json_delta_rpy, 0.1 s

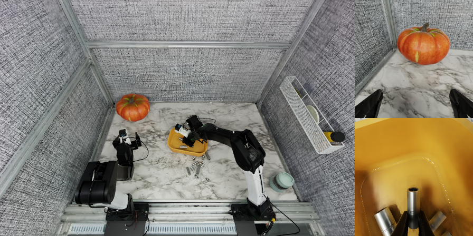R 388 18 29, 23 45 -87, 87 -49 -2, 14. L 366 350 124, 96 23 -18, 23 -97 0, 92. Camera -109 66 872, 63 0 -78, 0 -100 0

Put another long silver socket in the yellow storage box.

{"right": {"position": {"x": 0.0, "y": 0.5, "z": 0.1}, "grip": 0.00}}
